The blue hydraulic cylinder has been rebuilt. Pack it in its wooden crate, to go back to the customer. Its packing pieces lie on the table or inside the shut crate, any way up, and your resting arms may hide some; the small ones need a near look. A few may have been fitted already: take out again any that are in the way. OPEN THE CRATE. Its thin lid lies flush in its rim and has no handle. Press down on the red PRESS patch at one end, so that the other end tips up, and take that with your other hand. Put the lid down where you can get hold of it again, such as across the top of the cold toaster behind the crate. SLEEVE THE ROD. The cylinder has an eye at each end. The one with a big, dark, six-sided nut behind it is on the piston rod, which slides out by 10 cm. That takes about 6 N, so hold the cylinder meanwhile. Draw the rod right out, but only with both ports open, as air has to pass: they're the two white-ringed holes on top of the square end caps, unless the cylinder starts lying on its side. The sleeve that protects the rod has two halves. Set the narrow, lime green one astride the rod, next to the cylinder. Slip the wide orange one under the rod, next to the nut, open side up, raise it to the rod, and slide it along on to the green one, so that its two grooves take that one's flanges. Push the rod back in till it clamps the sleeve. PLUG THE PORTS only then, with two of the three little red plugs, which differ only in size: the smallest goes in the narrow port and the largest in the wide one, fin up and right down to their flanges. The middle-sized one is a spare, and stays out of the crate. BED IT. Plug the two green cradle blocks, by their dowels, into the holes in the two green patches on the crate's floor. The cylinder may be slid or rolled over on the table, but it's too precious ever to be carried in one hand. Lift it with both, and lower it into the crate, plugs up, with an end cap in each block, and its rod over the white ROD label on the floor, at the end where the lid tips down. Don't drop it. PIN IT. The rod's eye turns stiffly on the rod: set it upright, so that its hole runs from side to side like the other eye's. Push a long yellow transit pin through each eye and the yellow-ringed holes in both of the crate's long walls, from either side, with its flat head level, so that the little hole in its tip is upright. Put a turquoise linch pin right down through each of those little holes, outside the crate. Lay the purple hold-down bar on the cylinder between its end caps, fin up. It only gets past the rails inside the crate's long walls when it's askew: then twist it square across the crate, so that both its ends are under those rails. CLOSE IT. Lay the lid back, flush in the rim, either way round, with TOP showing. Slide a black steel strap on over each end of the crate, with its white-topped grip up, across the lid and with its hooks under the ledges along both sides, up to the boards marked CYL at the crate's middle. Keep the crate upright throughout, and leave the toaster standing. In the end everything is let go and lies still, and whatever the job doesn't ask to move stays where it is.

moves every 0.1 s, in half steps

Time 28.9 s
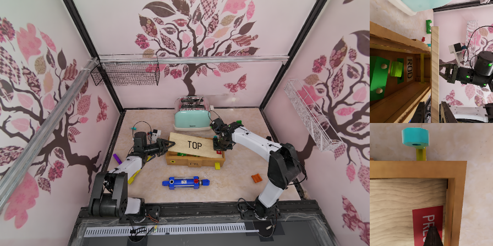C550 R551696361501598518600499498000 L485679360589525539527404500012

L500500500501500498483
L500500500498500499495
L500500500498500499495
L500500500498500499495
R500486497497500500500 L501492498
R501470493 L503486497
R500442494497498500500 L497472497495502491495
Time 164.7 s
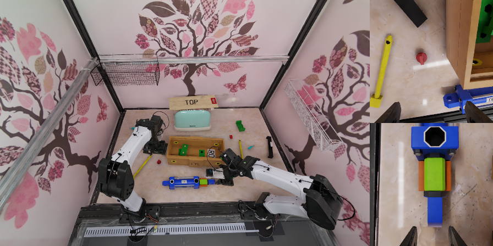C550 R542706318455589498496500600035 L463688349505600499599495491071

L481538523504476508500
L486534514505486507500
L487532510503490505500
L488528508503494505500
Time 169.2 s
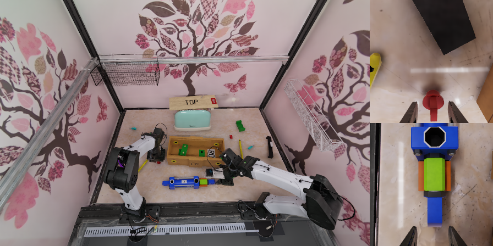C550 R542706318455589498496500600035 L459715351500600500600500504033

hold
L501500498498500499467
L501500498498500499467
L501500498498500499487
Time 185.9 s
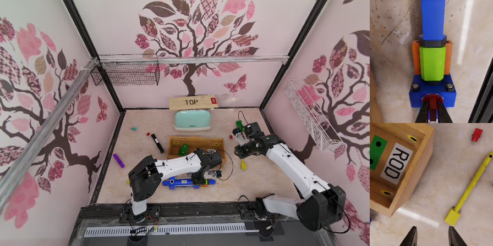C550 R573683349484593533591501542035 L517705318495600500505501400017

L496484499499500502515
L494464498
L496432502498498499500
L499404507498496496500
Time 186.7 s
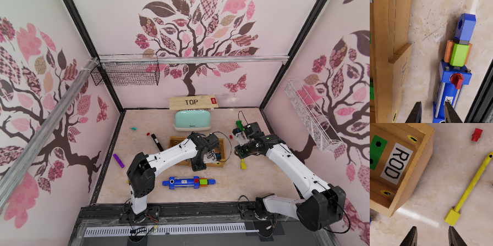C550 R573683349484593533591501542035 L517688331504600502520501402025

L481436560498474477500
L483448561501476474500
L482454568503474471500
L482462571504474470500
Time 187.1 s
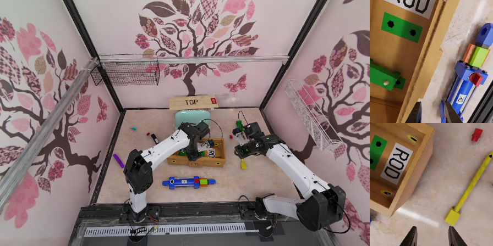C550 R573683349484593533591501542035 L512685343512599502534498406025

L481462575509476468500
L481464578511476468500
L479468579514476468500
L471472578517476467500
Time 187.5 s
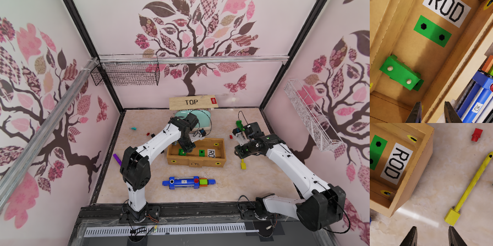C550 R573683349484593533591501542035 L506685355521597507548496412025

L467472577519478469500
L467468580520478467500
L481462563519484471500
L478462560520486473500
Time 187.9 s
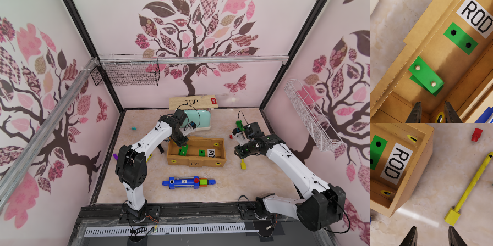C550 R573683349484593533591501542035 L499686366528595515559495419025

L471462559522484474500
L459464568524482471500
L466462560523484475500
L464460559525486477500
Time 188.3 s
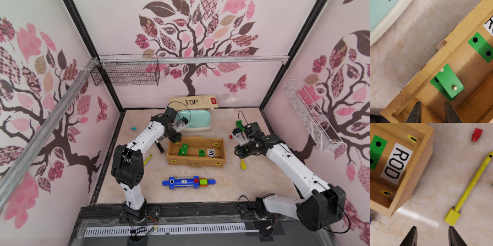C550 R573683349484593533591501542035 L490687375533591524567495426025

L462458557526486478500
L451458561528484476500
L458456553525486479500
L456458552527486481500
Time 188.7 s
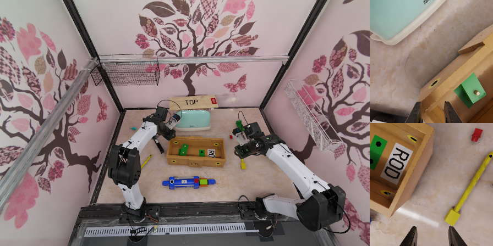C550 R573683349484593533591501542035 L481688382536588533574495433025

L455462551527488481500
L444466555528486479500
L450462550527488483500
L452466548528488485500
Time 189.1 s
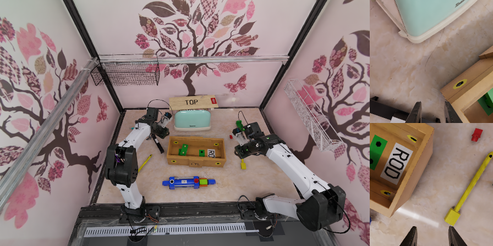C550 R573683349484593533591501542035 L471690388536584541580495440025

L451470545530488483500
L439476548531486484500
L447468544529488488500
L447466544532490487500
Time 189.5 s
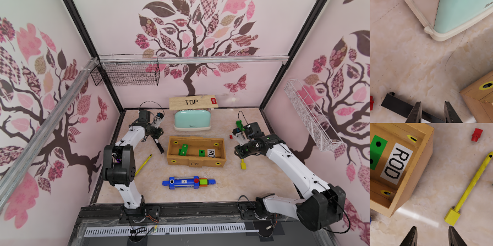C550 R573683349484593533591501542035 L461693392535579549585495448025

L447472542532492487500
L435486537530488489500
L443480533528490492500
L447486532529492493500
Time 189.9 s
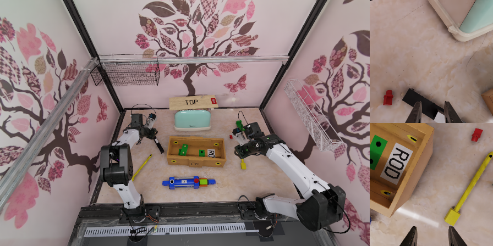C550 R573683349484593533591501542035 L450696395533575558589496455025

L446492528529492493500
L435504524528490492500
L443498525524492494500
L454496524525494495500
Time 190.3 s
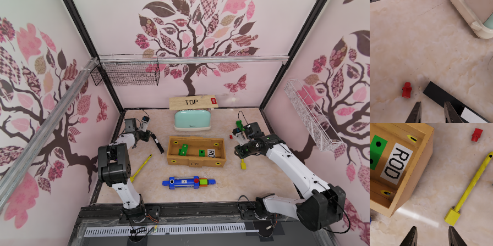C550 R573683349484593533591501542035 L440701395530570565592496461025

L466492519524496496500
L468494513521498497500
L469490516520498498500
L473488517520498498500
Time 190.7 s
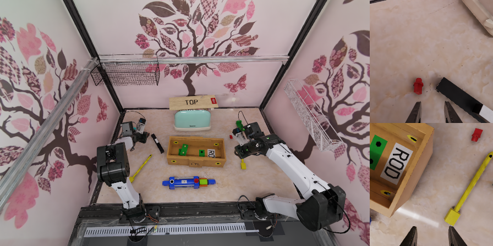C550 R573683349484593533591501542035 L435704395528567569594497465025

L480486515517500499500
L484488513515500497500
L484486513515500497500
L484488510514500499500
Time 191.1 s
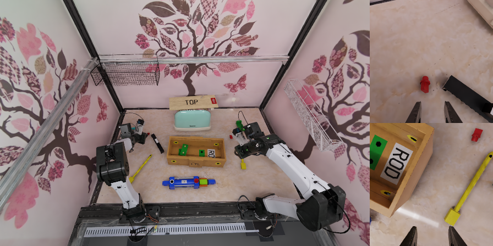C550 R573683349484593533591501542035 L433705395527565571594498467025

L484488510514500499500
L488486511513502497500
L493484512513502497500
L497482513511504499500
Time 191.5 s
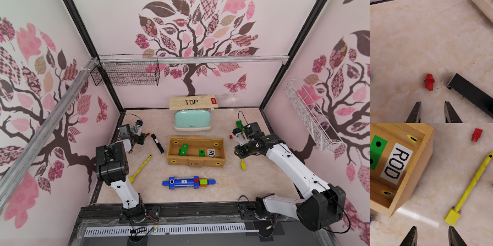C550 R573683349484593533591501542035 L431706395526564572595498468025

L498480512511504499500
L498480512510504498500
L499482510510504498500
L498484509508502499500
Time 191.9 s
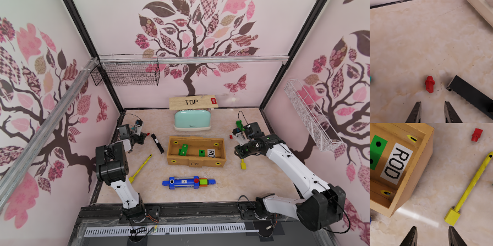C550 R573683349484593533591501542035 L431705396527562574594498467025

L499486507507502501500
L499492504
L500494503
hold
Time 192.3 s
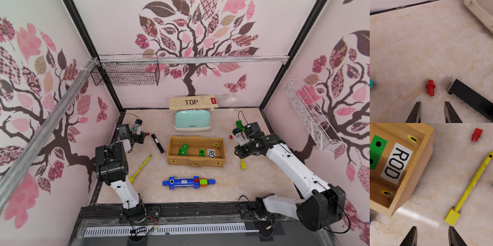C550 R573683349484593533591501542035 L431704396528560575594499466025

hold
hold
L501514511
L502530523503500500500
L504544527
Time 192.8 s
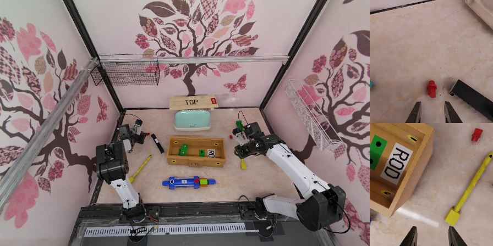C550 R573683349484593533591501542035 L431707397528560575594499466025

L505544525
L503522521
L506510521
L507510519
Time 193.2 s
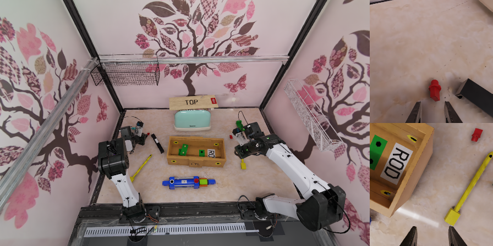C550 R573683349484593533591501542035 L430712399528560575594499466025

L510514516500500500500
L508518515
L507514516
L506508518
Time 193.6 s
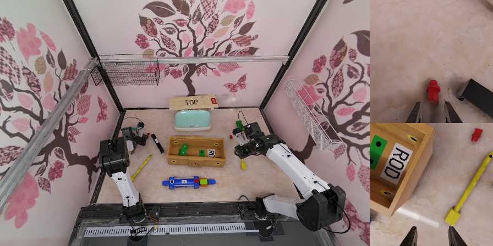C550 R573683349484593533591501542035 L431715400529561574594498466025

L505506519
L505508519
L505508519
L504504517
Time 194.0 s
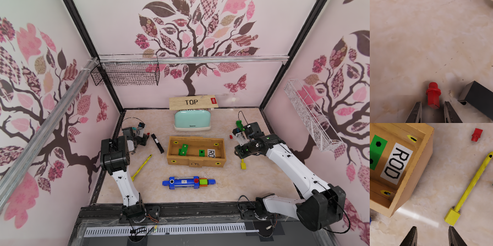C550 R573683349484593533591501542035 L432717401529560574594498465025

L504500514
L501496514
L500496513
L501496511
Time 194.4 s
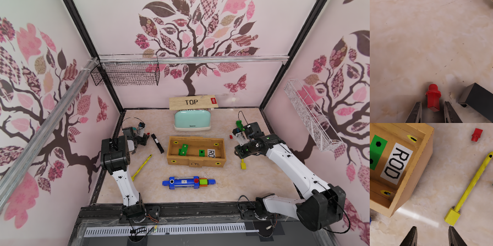C550 R573683349484593533591501542035 L432717402529560575594498465025

L501498508
L500500506
hold
hold
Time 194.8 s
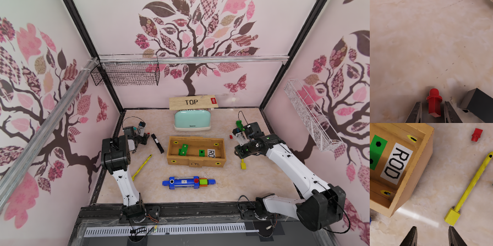C550 R573683349484593533591501542035 L432717403528560575594499466025

hold
hold
hold
R500502500500500500526 L501500498500500500475
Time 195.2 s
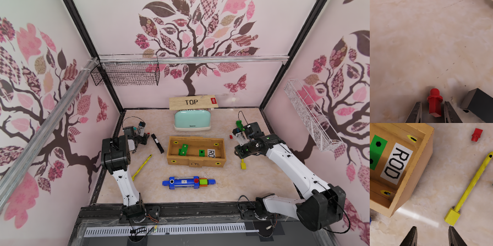C550 R573683349484593533591501542041 L432717403528560575594499466018

R500500500500500500526 L501500498500500500475
R500500500500500500515 L501500498500500500490
L501502498500500500495
L501502498500500500495
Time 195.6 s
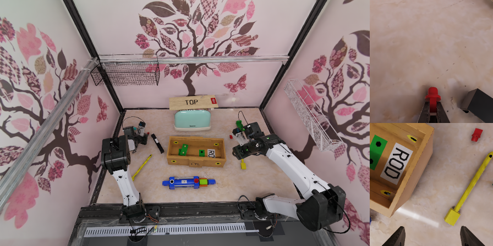C550 R573683349484593533591501542062 L432717403527560575594499466006

L501502498500500500495
R480490520494512500500 L503490497
R461478540490524502500 L503478497497500500495
R455472551489528501500 L504472495
R445476553489532501500 L512450495494502500495
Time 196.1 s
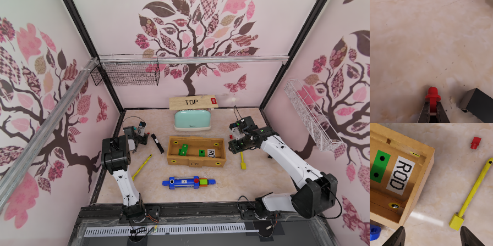C550 R567680356486594531594503535062 L432717402528562574594498466006

R443482546487536500500 L521428494492502501495
R444488542487534500500 L522416495493504502495
R442494538488534498500 L530408492492504501495
R445498535490534497500 L537414481486506501495
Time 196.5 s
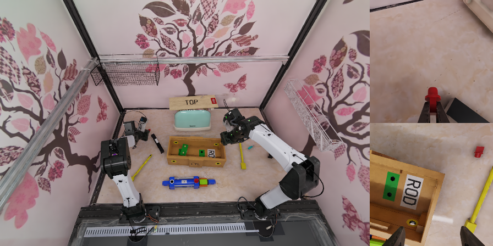C550 R557677364490595528598505520062 L437706403529564572593498464006

R439500535490532497500 L544418472480506502495
R458504522493524496500 L533440473484504500495
R458508519493524496500 L531440466486504501495
R451512519494524495500 L530440458483504501495
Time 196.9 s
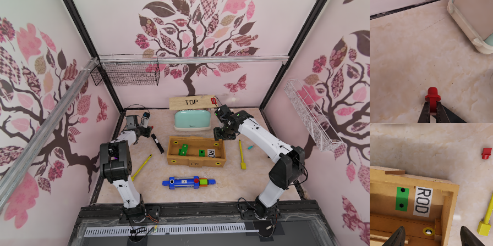C550 R549677368493596526599505509062 L443697401531568566592496461006

R432512529494526495500 L537424456483506504495
R448516519495520493500 L531428466490506502495
R453522513495520493500 L533430457490506502495
R451524509495522493500 L535440446486506504495
